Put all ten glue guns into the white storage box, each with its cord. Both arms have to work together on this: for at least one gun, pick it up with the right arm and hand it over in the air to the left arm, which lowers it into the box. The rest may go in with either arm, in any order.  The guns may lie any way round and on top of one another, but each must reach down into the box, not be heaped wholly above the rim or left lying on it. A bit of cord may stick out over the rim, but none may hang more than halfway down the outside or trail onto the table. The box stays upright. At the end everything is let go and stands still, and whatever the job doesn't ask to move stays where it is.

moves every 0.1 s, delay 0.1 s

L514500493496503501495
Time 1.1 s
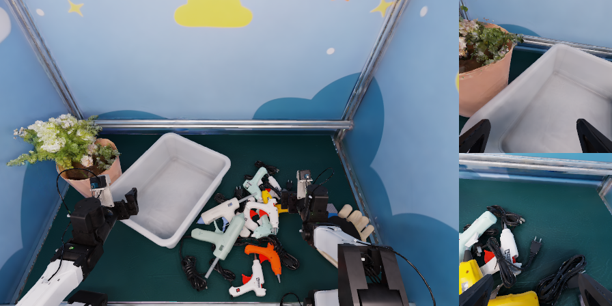C549 R563698380499550587600495504092 L418679364501534594599486504092

L527501486492506502495
L537499481490509504500
L524493487493505503500
L520494486492503503495
L524497483490503503495
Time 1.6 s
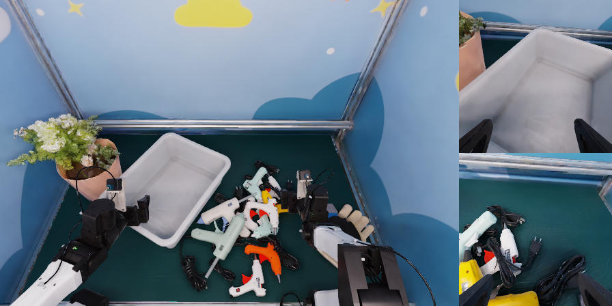C549 R563698380499550587600495504092 L430680359510544589599490493085

L532497479489505504500
L522497486492503503500
L518499486491502503494
L521501484489502504494
L532497480488505504500
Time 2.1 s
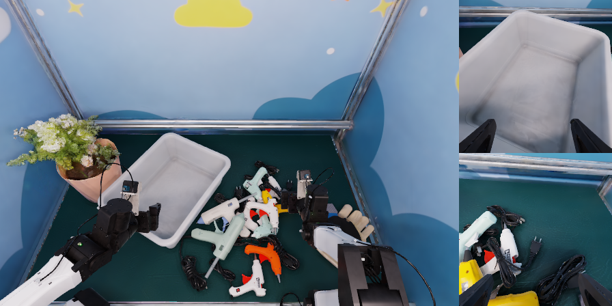C549 R563698380499550587600495504092 L442681352517556581598494484077

L522495486492503502500
L518497486492502503495
L521500484490502504495
L532498481489505505500
L523496486492503503500
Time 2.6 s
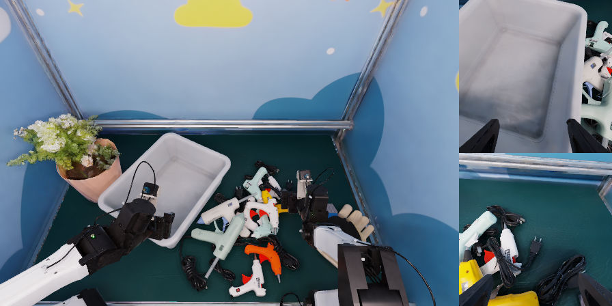C549 R563698380499550587600495504092 L456681344523567570596495473073

L520497486492502503495
L522499484491503504495
L532499481489506504500
L523498485492504503500
L522502484491504503495
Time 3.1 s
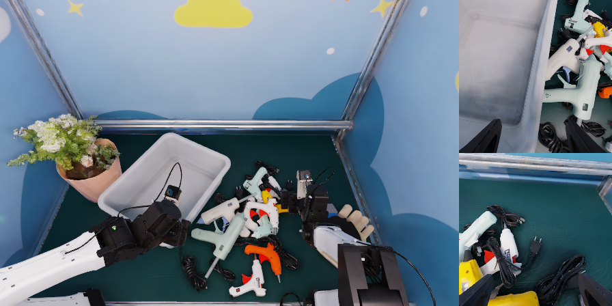C549 R563698380499550587600495504092 L468680338526576560594496465068

L525505481489505503495
L535508478487508504500
L525505483490506502500
L523511483490506502500
L523516482489506503500
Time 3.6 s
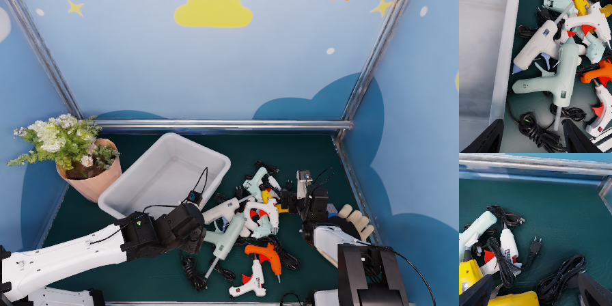C549 R563698380499550587600495504092 L478683333527583549591496458064

L530520481488508504500
L524515485490507502500
L517514488491505501500
L513512491493505501500
L514513492493505501500
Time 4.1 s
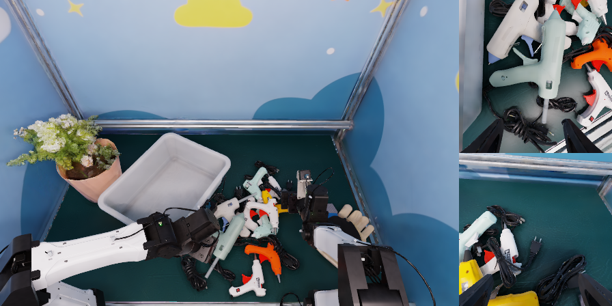C549 R563698380499550587600495504092 L485692327526590536587494452064

L514512493494505500500
L513508494496505500500
L512505495497505499500
L511505495497505500500
L510505496497504500500
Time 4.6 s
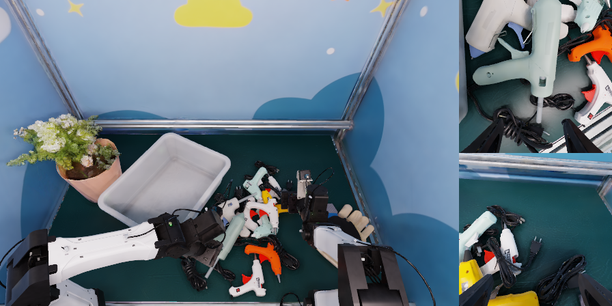C549 R563698380499550587600495504092 L488697325526592529586492449064

L510505496497504500500
L510505496498504500500
L509502497499504500500
L507500498499503500500
L506498499
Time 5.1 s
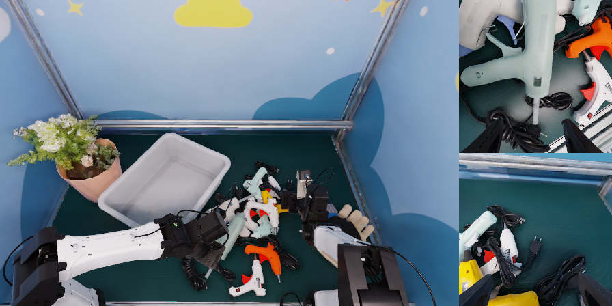C549 R563698380499550587600495504092 L490699324526593526585491447064

L505497499
L505497500
L504498500
L503499499
hold
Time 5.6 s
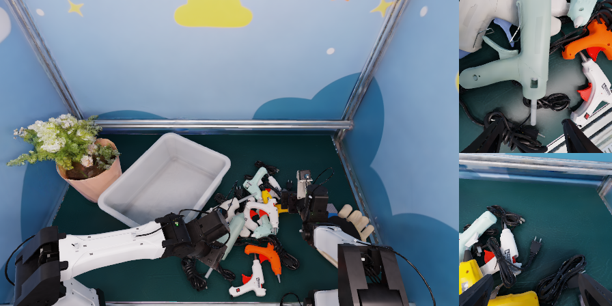C549 R563698380499550587600495504092 L491698324527593525584490446064

hold
hold
hold
hold
L501515502
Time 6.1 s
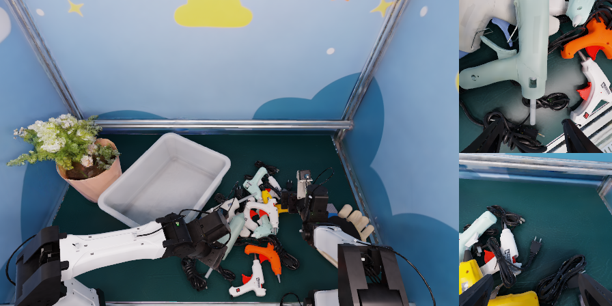C549 R563698380499550587600495504092 L491699324527593525584491446064

L503528504
L503530504501501500500
L503533505
L505528506
L507524507502500497500
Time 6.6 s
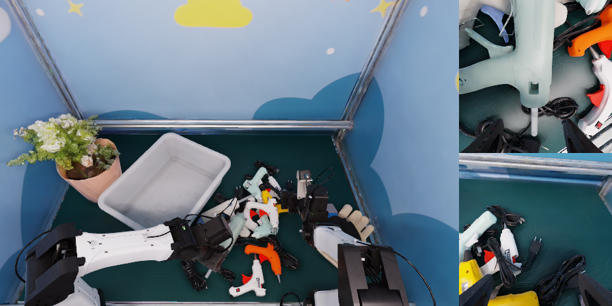C549 R563698380499550587600495504092 L492708325525594524583492445064

L505522506
L504519506
L503516506
L501515504
L500514503
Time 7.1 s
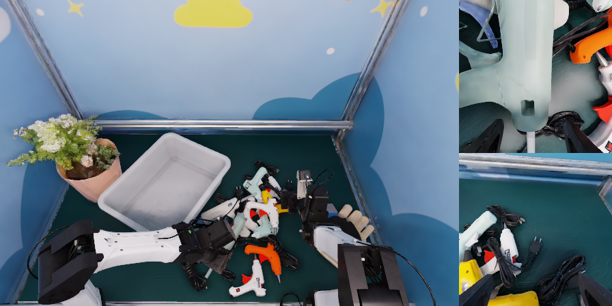C549 R563698380499550587600495504092 L495713326527593525582491444064

L500513503
L500514504
L500512503
L500510503
L499507503
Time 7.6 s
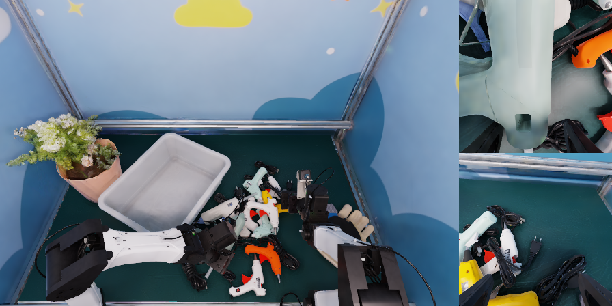C549 R563698380499550587600495504092 L496717326527593525582491444064

L498505503
L498504502
L498503502
L497503502
L497503502
L497504502
L496504501
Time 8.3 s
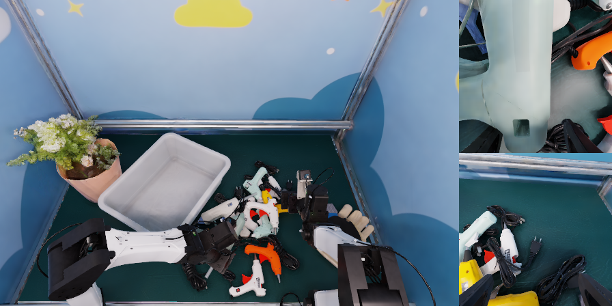C549 R563698380499550587600495504092 L497717327528593525582491444064

L496503501500499501460
L498502501500500501460
L500500500500500500460
L501500499499500500460
L501500500500500500460
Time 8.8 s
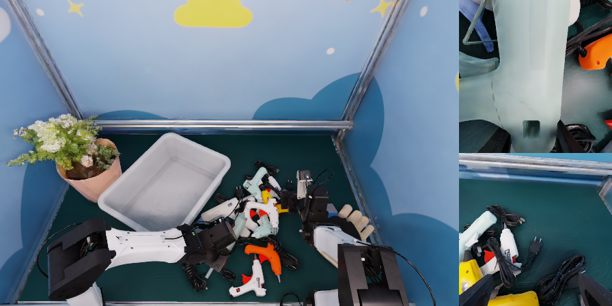C549 R563698380499550587600495504092 L496718327527593526583492445044

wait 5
L503485498
L506470496
L508456494
L509458497
L514455492502500497490
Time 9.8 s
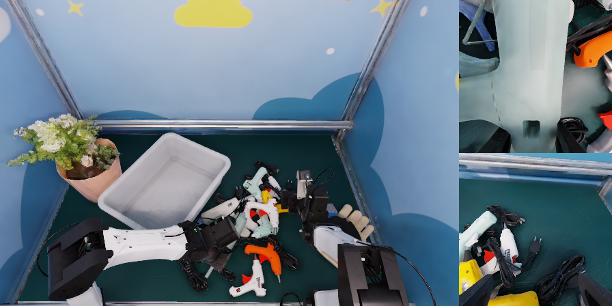C549 R563698380499550587600495504092 L496714327524594524583493444044

L517452487502499496490
L522445483502499496490
L519451488503498495490
L513451492503497496490
L506452494503496498490
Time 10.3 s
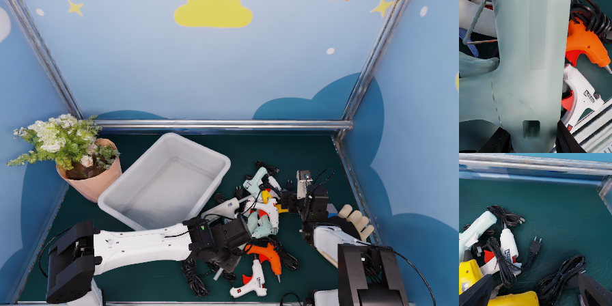C549 R563698380499550587600495504092 L504700320526594522581490442044

L506446494503497499490
L506453496504497498490
L502455498504497499490
L497457499504497501490
L497450500504497502490
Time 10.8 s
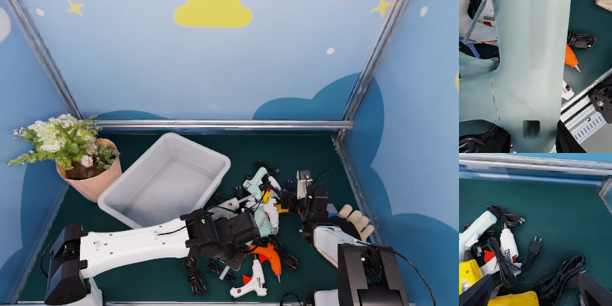C549 R563698380499550587600495504092 L508687318528594521582488443044

L498456501505498500490
L494455503505497498490
L488456505505496497490
L488448507505495495490
L492453507505496494490
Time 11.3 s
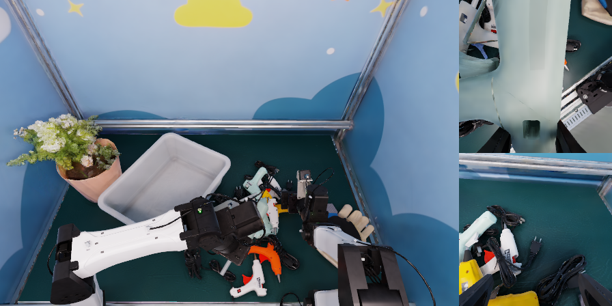C549 R563698380499550587600495504092 L508671317529593522582487444044

L492451507506495490490
L489450509507495488490
L487442510508494484490
L489441510508495484490
L489432510509495480490
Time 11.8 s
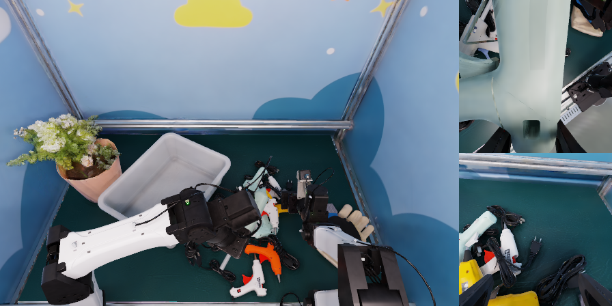C549 R563698380499550587600495504092 L508662317534591524582483446044

L490430510509495479490
L489429510509494478490
L491438509508495481490
L489437509509495481490
L487435510509495481490
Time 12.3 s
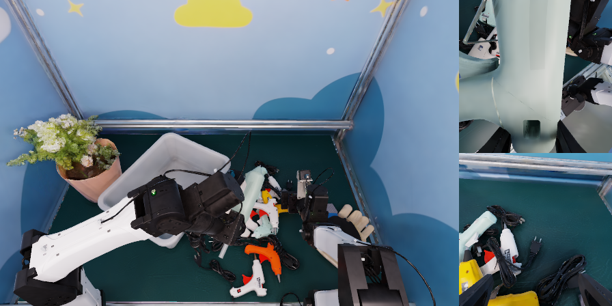C549 R563698380499550587600495504092 L506646320549582530580471448044

L485429512509495480490
L485436510508496481490
L480437512508496483490
L476441513508497486490
L473437516509497487490
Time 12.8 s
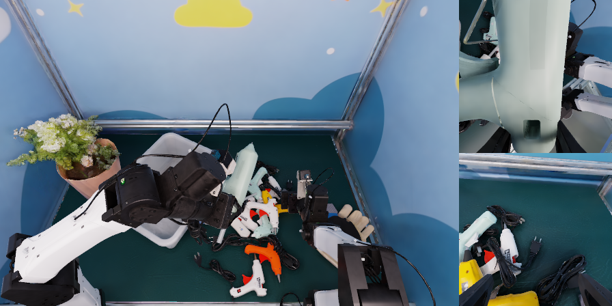C549 R563698380499550587600495504092 L502630324557574536579463451044

L479449512508498489490
L476466516507499494490
L472482520506499499490
L466483526507498500490
L474479519508499498490
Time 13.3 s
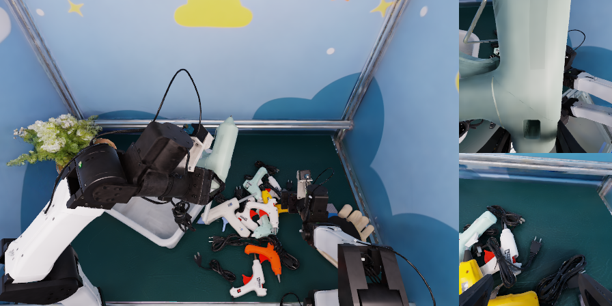C549 R563698380499550587600495504092 L494621332559570541579461453044

R494497499497504502500 L477485515508501498490
R488493499495508505500 L478494515508501498490
R483488499493511507500 L475503520507500499490
R489486500496510506500 L481493516509500496490
R493489498494512506500 L491492514508501495490
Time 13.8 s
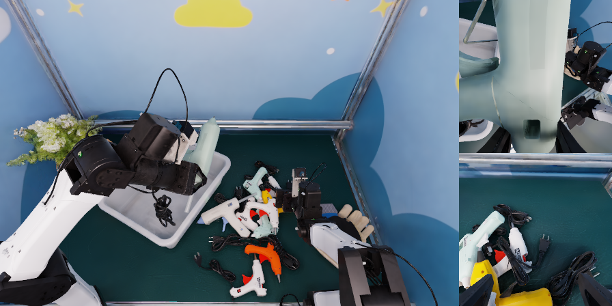C549 R557695380499553585600500501092 L481631341548578541586469459044

R493494495492514506500 L498497512507502496490
R487493495491515507500 L498508512504501499490
R491493496493513505500 L497503511504500498490
R493495495492514505500 L499505510503500499490
R492498494491515506500 L503509510501500500490
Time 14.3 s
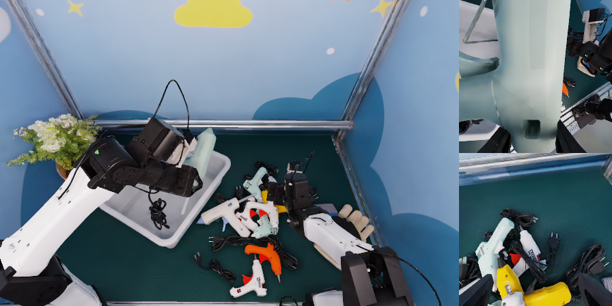C549 R552692380505561579599508488092 L480641344543583536588472461044

R487497494490515507500 L504519511498499502490
R491499495492513505500 L505514511499499502490
R493501493491514504500 L505519511498499503490
R491502493490515504500 L505522511497498503490
R487500494490515505500 L504528510495498504490
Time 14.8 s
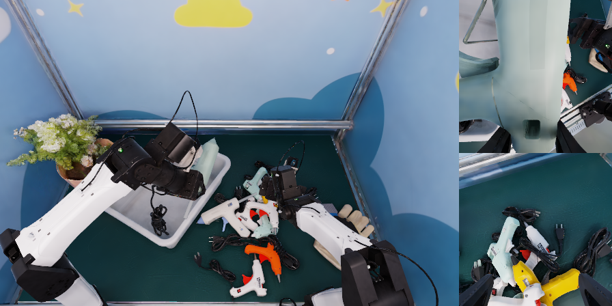C549 R545690379509568572596514474092 L481653346535589528590476464044

R491500494492513504500 L504521510497498503490
R493501492491514504494 L501522513496497503490
R491502491490514504494 L498522515496497504490
R486500493490515505500 L495528517495496505490
R490501492492512503500 L496522513496497504490
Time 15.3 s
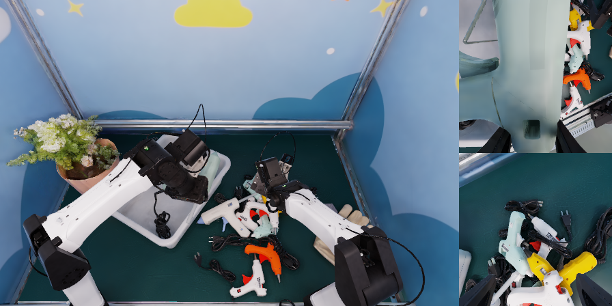C549 R538689379512576564590520461087 L481667350525595518593481469044

R492503491492513503494 L489519515498499503490
R491504490491514503494 L483515519499500502490
R487502492490515504500 L477519524499500502490
R491501493492512502500 L482515520
R492502491491512502495 L484517519500502501490
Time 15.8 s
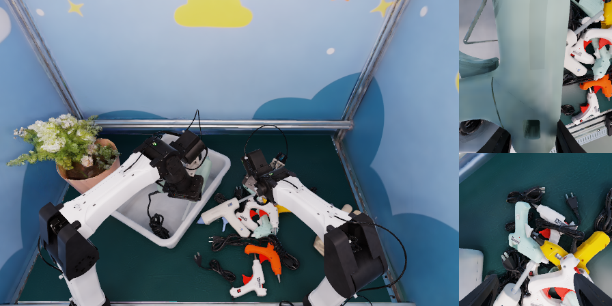C549 R531688379513582556582523447081 L473677357517598512596486474044

R490504489490513503495 L484517520501503499490
R484503490489513504500 L481520523502503498490
R488504489491510503500 L484515520502502498490
R488505488490511503495 L486517520503503499490
R487506487489512504495 L489519520503504498490
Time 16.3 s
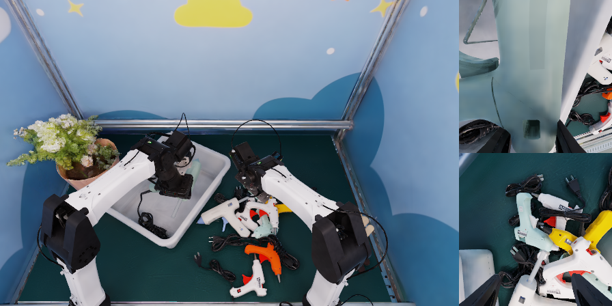C549 R526688378514587547572523435075 L465686363515598510596488474044

R482505489488513505500 L485525522503503498490
R487506488489510504500 L488520518502502498490
R488506486489510503494 L493524514502502499490
R487506485488511504494 L498527510503503498490
R483505486488511504500 L499532509503503498490
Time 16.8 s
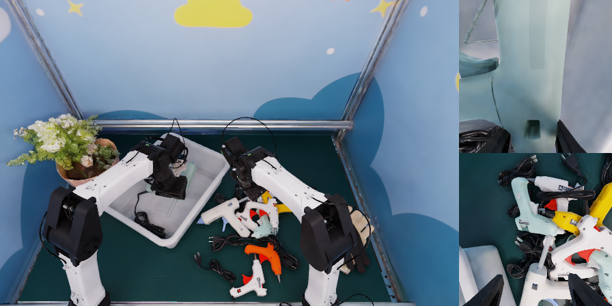C549 R519688377512592538561523424068 L459698368515599508595488473044

R486506487489509503500 L500526508502502498490
R490507486489509502495 L501521509503501498490
R493507486490508501495 L503515508504500498490
R493506487490507501500 L503514506504500498490
R493506487491506500500 L502514505503500498490
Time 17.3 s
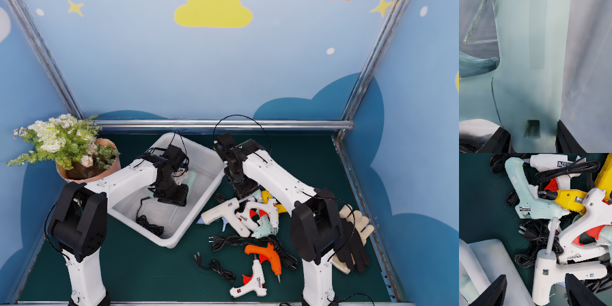C549 R513688377509595530552522417063 L458709369514599508595488472044

R495505488492505500500 L502512503
R496505488493504499500 L501510502
R497505489493503499500 L501507501
R497505490493503498500 L501506501
R498505490493502498500 L500507500
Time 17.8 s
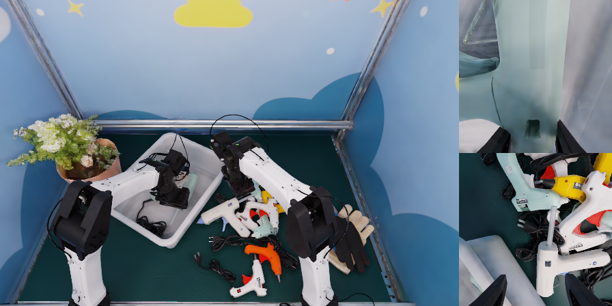C549 R510688376507596526546520414063 L459714370515598509595488471044

R498506490493502498500 L500507500
R499505490494501498500 L500505500
R500505490495501497500 L500504499
R501505491495500497500 L500504499
R502505491495500497500 L500504499
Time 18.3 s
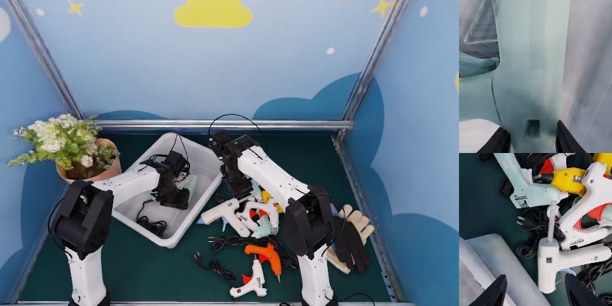C549 R509688376506597524544519412063 L459716370515598510595488471044

R502505492496500497500 L500504499
R502505492496500496500 L500504499
R502504493496500497500 L501504499
R502503495497500497500 L501504499
R502501497 L501503499
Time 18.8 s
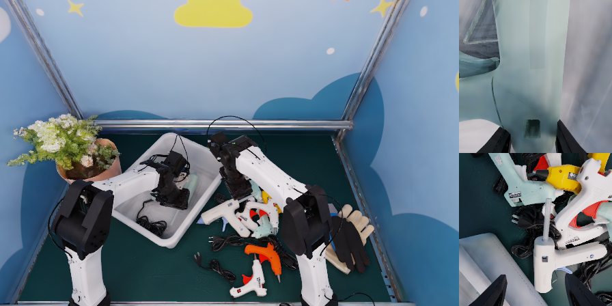C549 R509689374507598521544515412063 L459716370515598510595489471044

R502499499 L501503498
L500503498
L500503498
L501503498
L501503498
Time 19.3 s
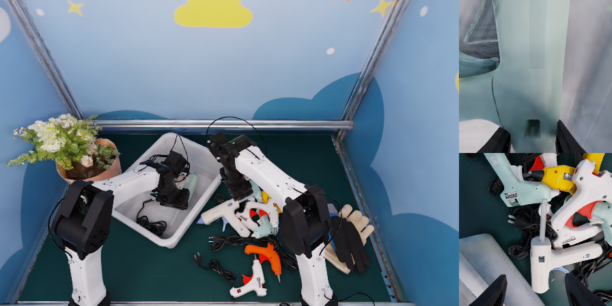C549 R510689373508598519544514411063 L459716370515598510595489471044

R501507499500500502500 L500503498499500499516
R502515496498499504500 L501503498499500499516
R502529496495499508500 L501503498499500499514
R500536497493498513500 L499501498
R496527501496498514500 L499499498
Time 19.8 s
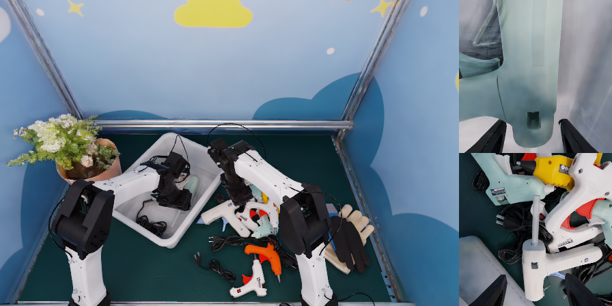C549 R510699370507599512544508411063 L459717370516598511595487471058

R494520504498498514500 L497484498
R491515505499498514500 L495469499
R492517504498498513500 L494455500
R493512502498498511500 L496457503
R496514503497498510500 L499453500510503502500
